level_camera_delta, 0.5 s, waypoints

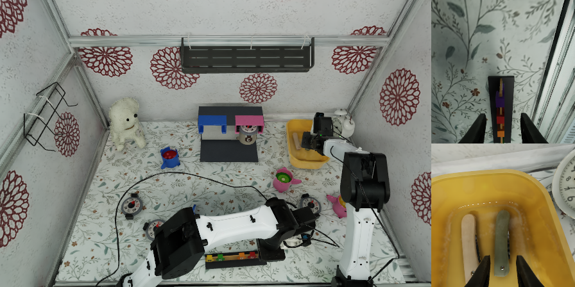R 410 841 718, 15 71 68, 98 -1 -21, 32. L 153 811 249, 1 100 0, 6 0 -100, 36. Camera 897, 0 77 64, 100 0 0

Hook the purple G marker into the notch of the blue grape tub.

R500502501500500500501 L497500501500500501499
